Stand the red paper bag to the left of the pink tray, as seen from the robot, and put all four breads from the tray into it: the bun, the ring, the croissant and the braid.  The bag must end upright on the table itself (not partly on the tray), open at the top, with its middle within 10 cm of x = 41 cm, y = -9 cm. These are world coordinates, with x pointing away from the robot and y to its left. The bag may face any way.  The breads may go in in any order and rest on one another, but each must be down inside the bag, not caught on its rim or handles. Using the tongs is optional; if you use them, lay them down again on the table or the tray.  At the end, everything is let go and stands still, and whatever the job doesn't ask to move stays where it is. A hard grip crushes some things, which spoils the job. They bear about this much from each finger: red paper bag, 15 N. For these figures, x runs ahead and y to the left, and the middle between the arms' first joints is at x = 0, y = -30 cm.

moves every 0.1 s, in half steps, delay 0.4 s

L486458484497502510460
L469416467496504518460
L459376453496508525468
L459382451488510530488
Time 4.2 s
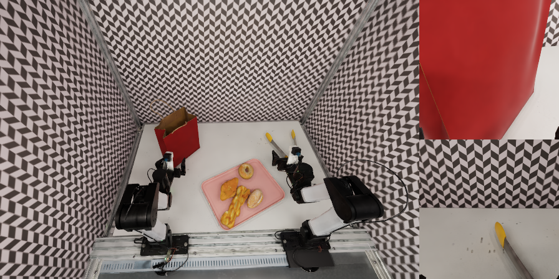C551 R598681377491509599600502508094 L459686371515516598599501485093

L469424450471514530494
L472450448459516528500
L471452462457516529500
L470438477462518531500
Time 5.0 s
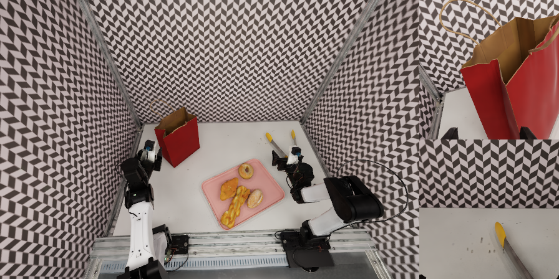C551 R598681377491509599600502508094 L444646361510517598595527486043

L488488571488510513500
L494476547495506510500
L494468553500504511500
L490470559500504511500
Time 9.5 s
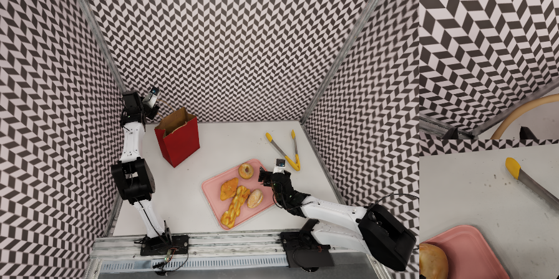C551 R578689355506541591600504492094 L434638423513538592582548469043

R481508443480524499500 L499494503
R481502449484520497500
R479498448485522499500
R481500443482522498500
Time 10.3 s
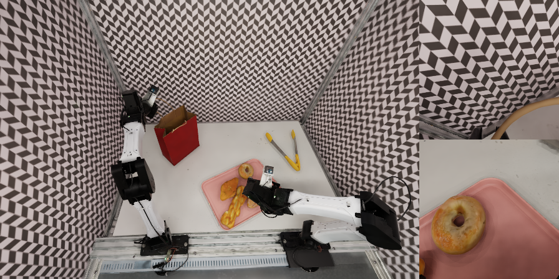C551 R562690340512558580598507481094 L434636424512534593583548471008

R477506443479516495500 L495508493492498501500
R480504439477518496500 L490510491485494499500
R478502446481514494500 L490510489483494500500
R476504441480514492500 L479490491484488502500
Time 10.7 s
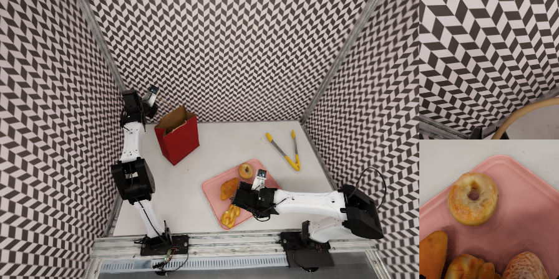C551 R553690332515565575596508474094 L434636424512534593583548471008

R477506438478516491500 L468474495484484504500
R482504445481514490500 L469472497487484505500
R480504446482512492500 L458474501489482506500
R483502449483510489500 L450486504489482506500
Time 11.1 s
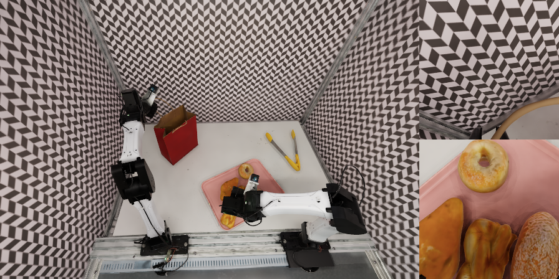C551 R544691324517573566594507468094 L433635423510538592584547472008

R478500453484510491500 L442492511491482505500
R493498464490508489500 L453504505491486503500
R502498471491506488500 L470512494490490502500
R505498475493504488500 L486514490490494502500
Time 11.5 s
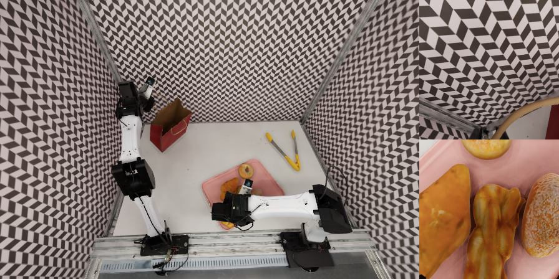C551 R537692317518579558593506463094 L429627425503538593584549477008

R499498475493504488500 L493510492492498501500
R500498477493502488500 L495504493
R505498479495502487500 L496504495
R508498482497502486500 L496504495
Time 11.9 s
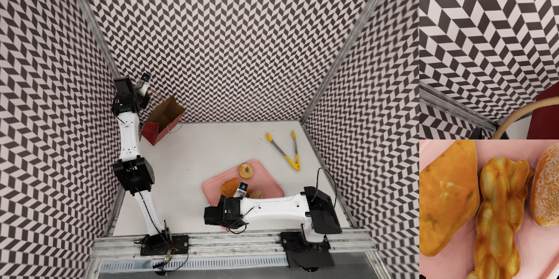C551 R530693312518583552591505460094 L423626427496539592585550482008

R508498482497502486500 L495506498
R508498482498502488500 L496504500
R509496484498502488500 L496502500
R515496488500500487500
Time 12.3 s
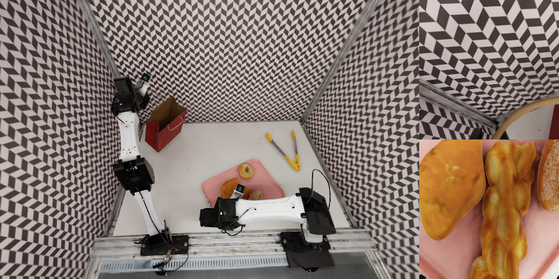C551 R527693310518585550591505459094 L423626426496541591585550481008

R518496491499500485500
R521496494501500485500
R521496494501500485500
R522496496501500487500
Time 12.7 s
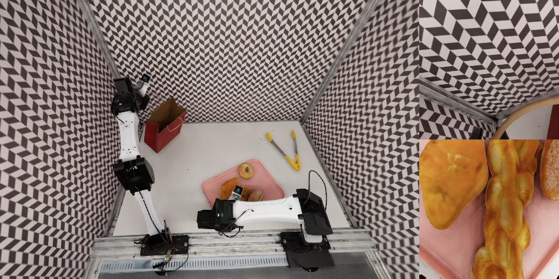C551 R525694308518586548591505458094 L423627426496542591584550481008

R522496496501500487500
R520496497501500487500
R515496499501500491500
R511496500502500493500
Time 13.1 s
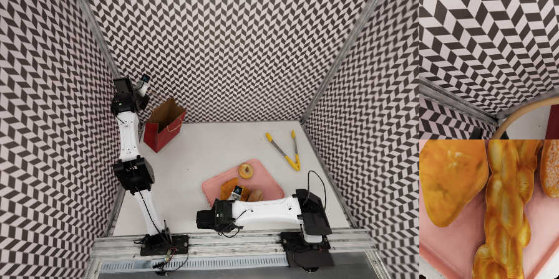C551 R525694307518586547590504458094 L423627426496542591584550481008

R507496502
hold
hold
hold
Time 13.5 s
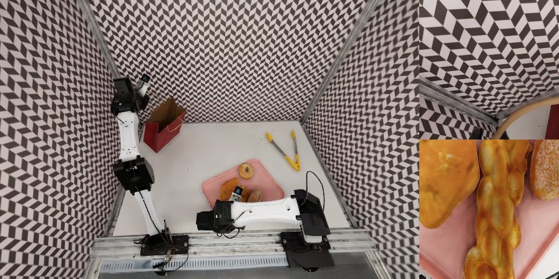C551 R527693307523585547590499457094 L423627426496542591584550481008

R496500501
R497500503
hold
hold
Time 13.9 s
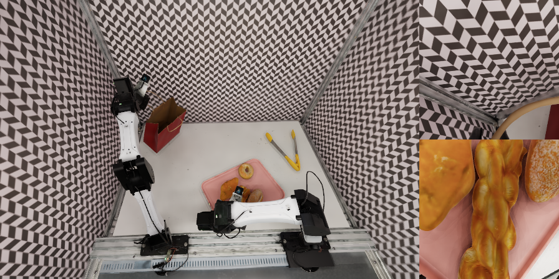C551 R528693306524585547590498457094 L423627426496542591584550481008

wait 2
R498526518511500500500 L501492497508500505500
R498550535521500499500 L503488497514500510500
R499560539525500497500 L505484492517500511500
R502568535520500497500 L515468477519500512500
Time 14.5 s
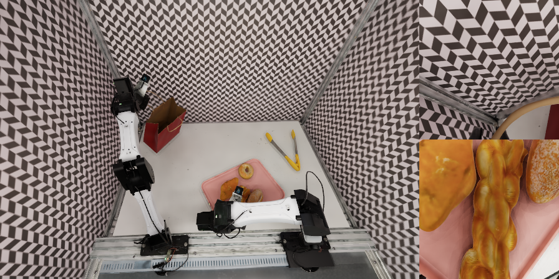C551 R528693307524585548590499457094 L423627426496542591584550481008

R502564529515500501500 L525478465513500512500
R505560524510502503500 L538482458510500511500
R505558519 L546486457509500512500
R506552517503504501500 L552490457507498512500
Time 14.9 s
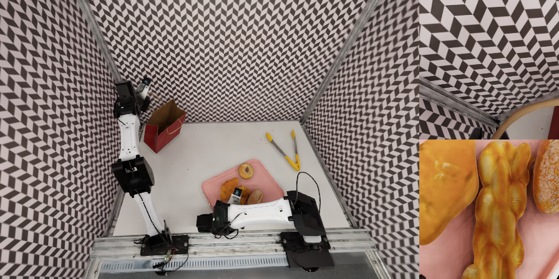C551 R528699310526580554591499459094 L422630426495539592584552483009

R511544513502502499500 L552492455507498512500
R508530510500502500495 L551496453504496511500
R510518509500502500495 L548496452504496511500
R505510509500502500493 L550498450504494511500
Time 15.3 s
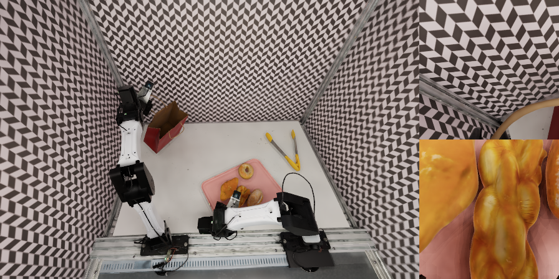C551 R529709312527577558591500459094 L428628419493533594581557485009

R507508508499502498493 L551500447504494511500
R509508507499500498493 L552504445501494508500
R509508507499502498493 L551506443500494506500
R508506505499500498493 L552514440494492502500
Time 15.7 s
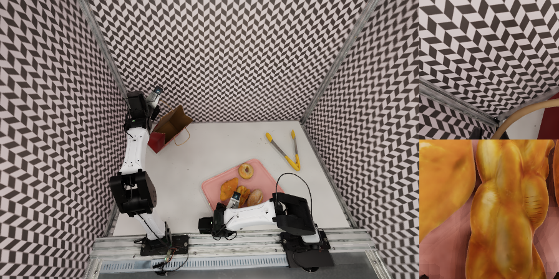C551 R529712313527577558591500459089 L436629414492532595579560486008

R503504503500500500493 L554520439492492496500
R502502499500500500493 L551526443485492488500
R500500500500500500493 L549538443479492482500
R500500500500500500493 L535542451473490478500
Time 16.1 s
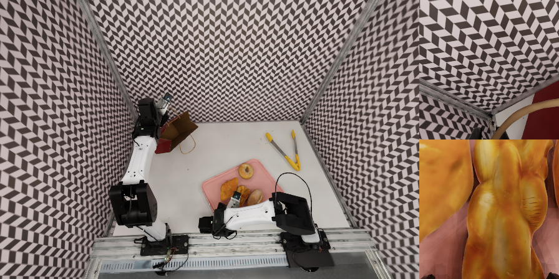C551 R530712313527577558591500458079 L445632406491533594576563486008

R500500500500500500493 L526548456469490475500
R500500500500500500493 L518546461467490474500
R500500500500500500493 L517540464467490474500
R500500500500500500493 L518536468467490474500
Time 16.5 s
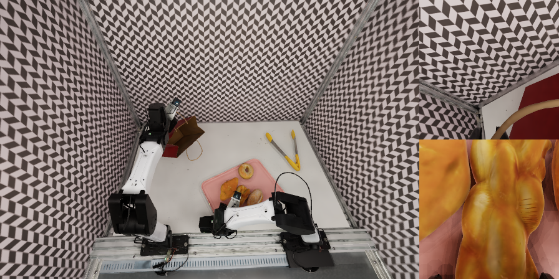C551 R531713314528577558591499458068 L455636399491539592580558483008

R500500500500500500493 L521542471466492472500
R500500500500500500493 L522548473465492470500
R500500500500500500493 L526550471465494470500
R508496499500500496495 L528548471465494470500
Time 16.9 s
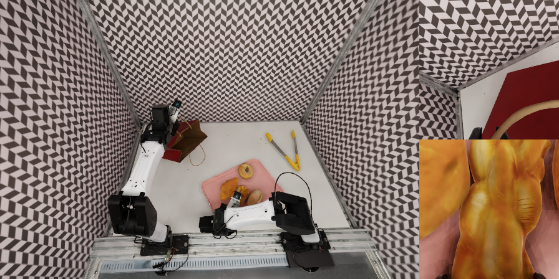C551 R530713314528577558591499458060 L457640395492550586586547481008

R518490498498500490495 L528546471465496470500
R518462498498500490506 L528542471467496469500
R520440497499500492500 L526536471471496472500
R514436497500500494500 L523526475475498479500
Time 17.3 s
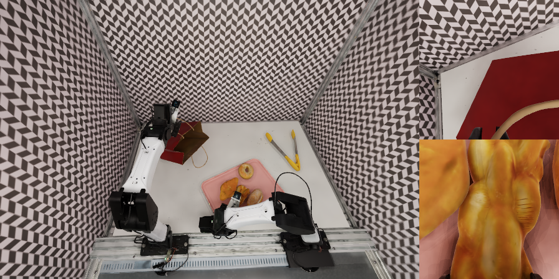C551 R530713314528577558591500458056 L459645393496562578593532480008

R504426499500500500500 L520520478481498484500
R497424499500500504500 L516516481484500487500
R496426500500500506500 L515514482485500488500
R497432499500500506500 L512512485486500490500
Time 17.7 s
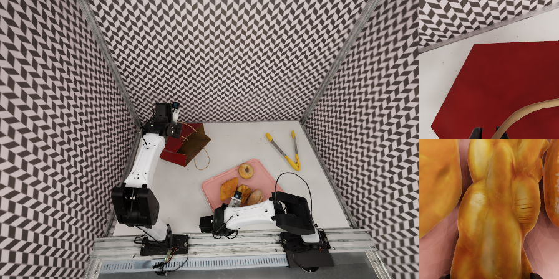C551 R533710313531576558590495458056 L462650391502571570596518479008

R497440499 L510510488488500492500
R499448498 L510510486489500493500
R499450498 L508510486489500493500
R499450498500500506500 L508510486489500493500
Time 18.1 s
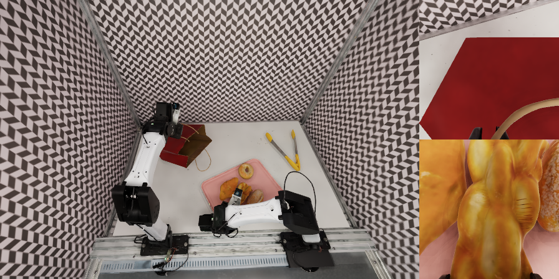C551 R532704313530576558591496458056 L463651390505574567597514479008

R499450498500500506500 L506510487490500495500
R499450498500500506500 L506510487490500495500
R497456499500500506500 L505508490492500495500
R499462498 L505508490492500496500
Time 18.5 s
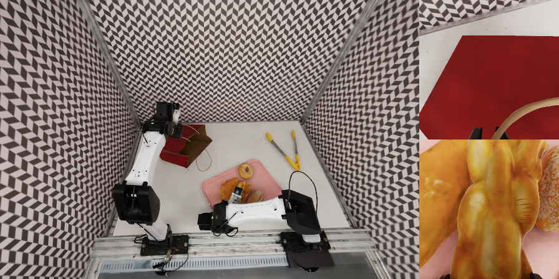C551 R531701314530576558591496458056 L463652389506575566597511479008

R501466497 L505506490492500496500
R501466497 L503506490492500496500
R499468498 L503506490493500498500
R499468498 L502504493
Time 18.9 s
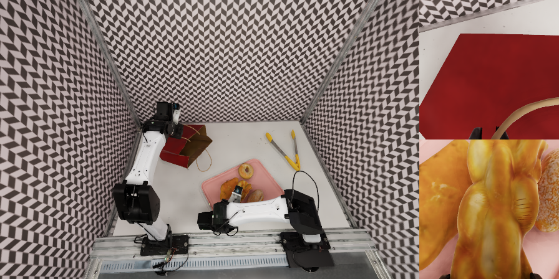C551 R531698314529576558591497458056 L464652389507576565597509479008

R499470498 L500504494
R501482497 L501502497
R502494499
hold
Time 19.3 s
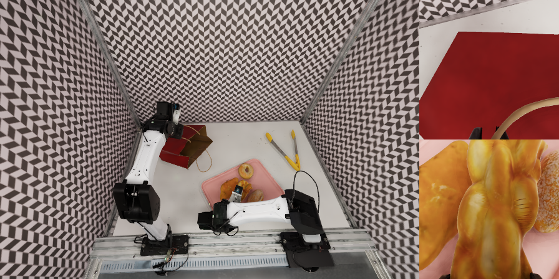C551 R531697314529576558591497458056 L464653388508577563597508479008

R500506500
R499506498
R497506499
R498504501
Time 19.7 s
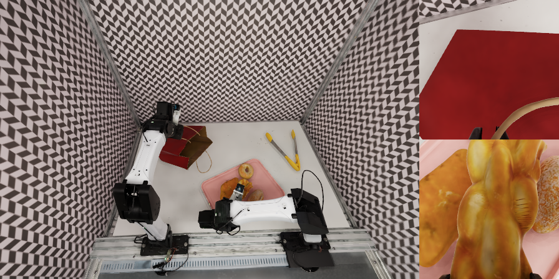C551 R531693314528577558591500458056 L464653388508578562597507479008

R498504501
R500504500
R497504499
R499504498
R484480508500484504500
R470456517497468510500
R457434522497454516500
R450416527498448522500
R448414528498444522500
R448422528498442518500
R447430524495442517500
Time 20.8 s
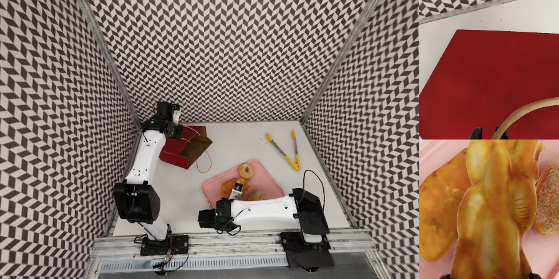C551 R528690314520579559595500468055 L464653388508578562597507479008

R446432520494442519500
R439426518496442523500
R432420519495440527500
R419424530497440531500
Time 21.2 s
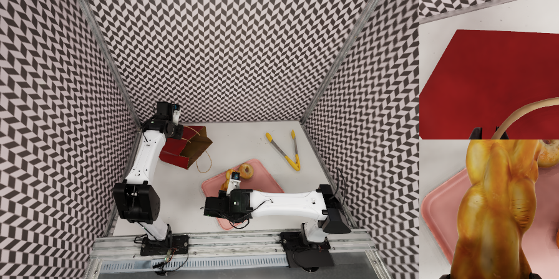C551 R523678319499580560599509489055 L464653388508578562597507479008

R408428540498440535500
R404444552498444535500
R402456558499446532500
R408466551500454530500
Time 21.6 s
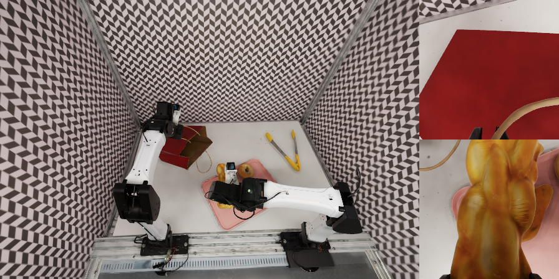C551 R517669323479582553598515516055 L464653388508578562597507479008

R411484554502464523500
R416496561501472519500
R426492555502480518500
R429494562504484518500
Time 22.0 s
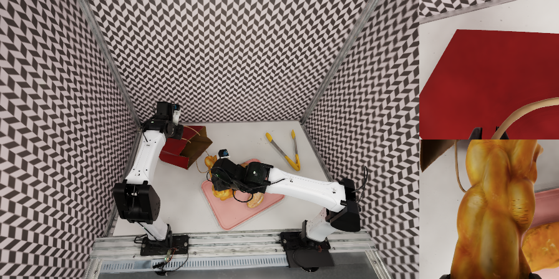C551 R509664333461581544591525534055 L464653388508578562597507479008

R431494566504488518500
R437488553504490518500
R439496561504492516500
R439498565503492514500
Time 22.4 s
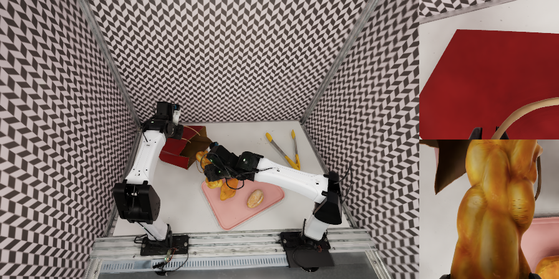C551 R503668342457581539588526540055 L464653388508578562597507479008

R444494555504492516500
R450502555502494512500
R454506549502494510500
R452496543504494511500
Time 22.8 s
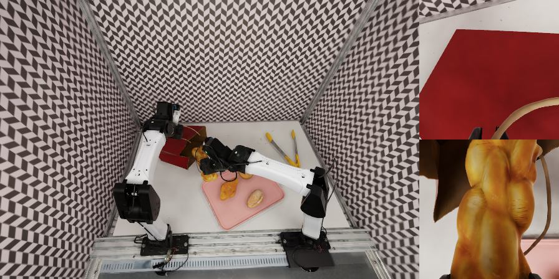C551 R496669351455580539587528541055 L464653388508578562597507479008

R456500542502494512500
R463502537502494510500
R461498538502494512500
R467496527502494510500
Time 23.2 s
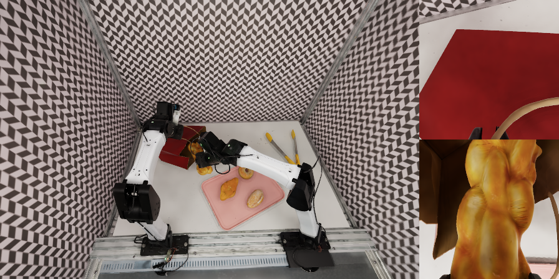C551 R492671359455580539587529541055 L464653388508578562597507479008

R470496522502494510500
R469494520503494509500
R468494523504494511500
R469496524504496511500
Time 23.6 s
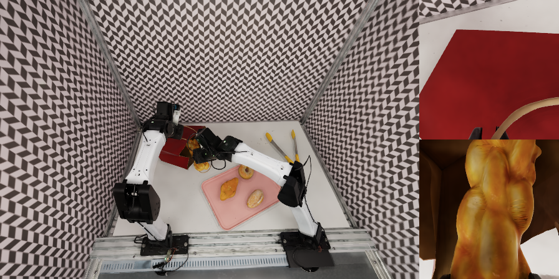C551 R489672364455580539587529541055 L464653388508578562597507479008

R470498524502496510500
R469498526502496512500
R472496521502496512500
R476498515502494510500
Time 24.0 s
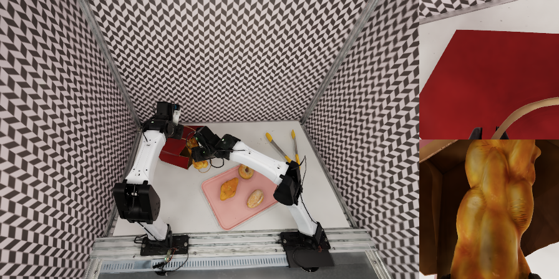C551 R488672366454580540586529541055 L464653388508578562597507479008

R476494511503494509500
R476492509503494509500
R477494508504494511500
R476494509504496511500
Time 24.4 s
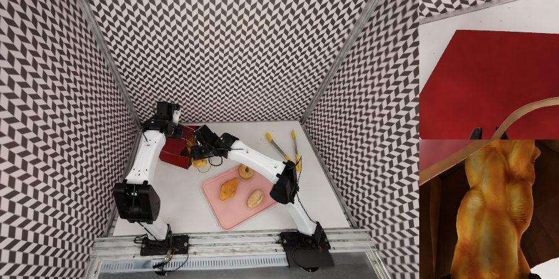C551 R487673369454579540586529541055 L464653388508578562597507479008

R478494510503496509500
R484498508503498508500
R489500506
R493494505
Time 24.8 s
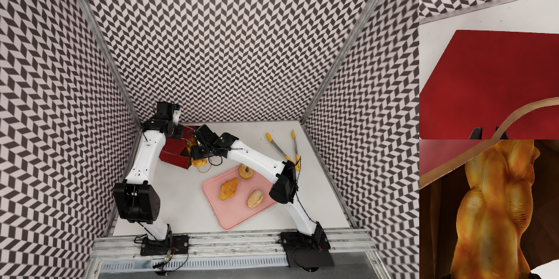C551 R486672369453579540586530542055 L464653388508578562597507479008

R497494503
hold
hold
hold
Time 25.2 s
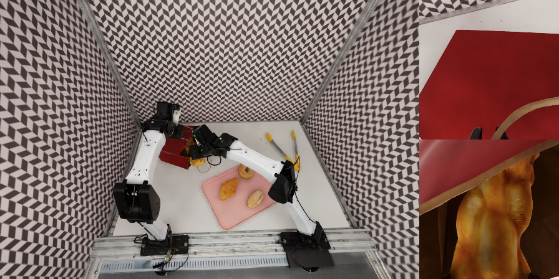C551 R484673370450577540584532543055 L464653388508578562597507479008

R502500499500500500533
R502500499500500500533
R502500499500500500520
R503502497
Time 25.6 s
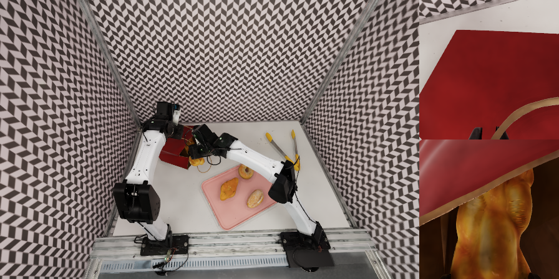C551 R483672370450577540584533543054 L464653388508578562597507479008

R503502497
R503502497
R504500499
hold
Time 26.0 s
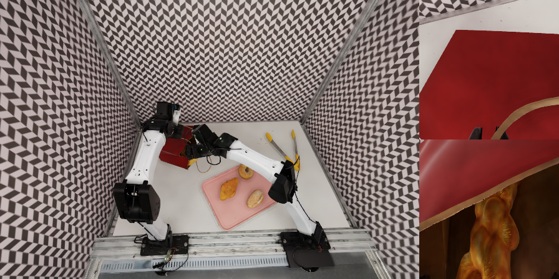C551 R483672370449576540584533543087 L464653388508578562597507479008

R520484480501496502500
R539470460504492505500
R556456443507482506500
R555434435512472508500 L499496503
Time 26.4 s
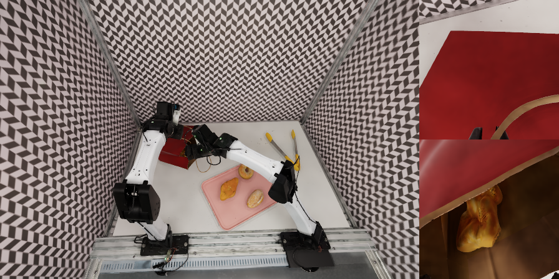C551 R483672370449576540584533543087 L464653388508578562597507479008

R533428451513472512500
R525444465515464512500
R524468474514456508500
R535488474514450503500
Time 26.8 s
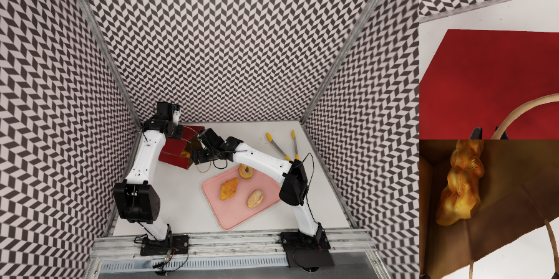C551 R492675364452579537584530545087 L464654388508578562597507478008

R535486474515446505500
R531478469515442507500
R528470466516438509500
R529470464519438510500
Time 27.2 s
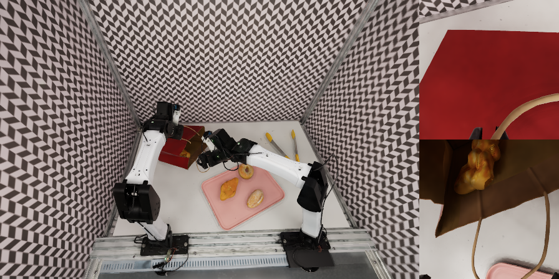C551 R500672358444577530573530562087 L464653388508578562597507478008

R533476462516438509500
R535482462515438507500
R533486462515436507500
R536498459513436506500
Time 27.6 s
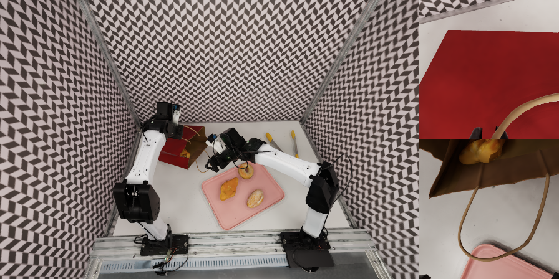C551 R506673356438576519557527577087 L464653388508578562597507478008

R540504458510436505500
R540508458510438503506
R540514459510438503506
R539520460507438502500
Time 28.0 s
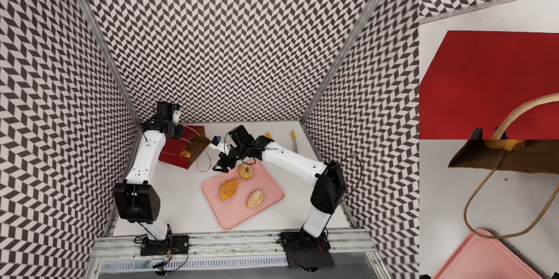C551 R512673353432573506530521593087 L464653388508578562597507478008

R537528463504438500500
R534532466502438499500
R535528468503438501500
R534524466503438501500
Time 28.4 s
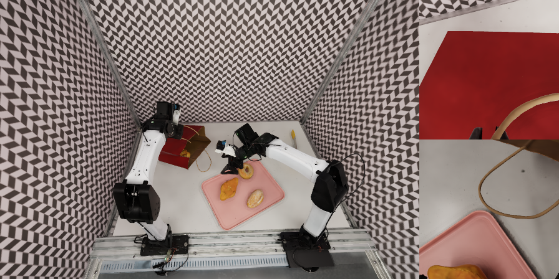C551 R519674351432573493504513599092 L464653388508578562597507478008

R536520465503438501500
R536520465501440502500
R538522465499442503500
R530514465494456502500
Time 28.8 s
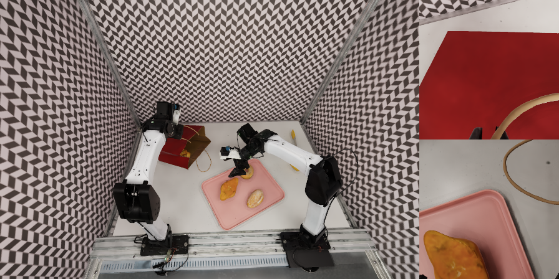C551 R524679350436575481481508598092 L464653388508578562597507478008

R526512467494462500500
R521508471494466500500
R521510477493470498500
R520510478490478497500
